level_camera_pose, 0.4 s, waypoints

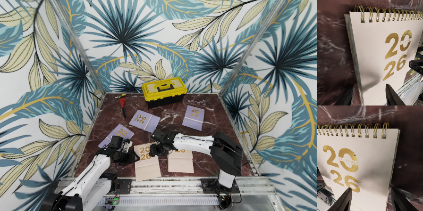R -17 771 205, -42 90 -10, 89 43 16, 60. L -137 770 170, 57 82 8, 81 -57 13, 49. Camera 797, 1 78 62, 100 -1 0
R496693301458590490589543516060 L466693292557582508581443513049

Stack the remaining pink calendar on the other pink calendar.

R495695300461591489590540516060 L467694294554583509582445515049
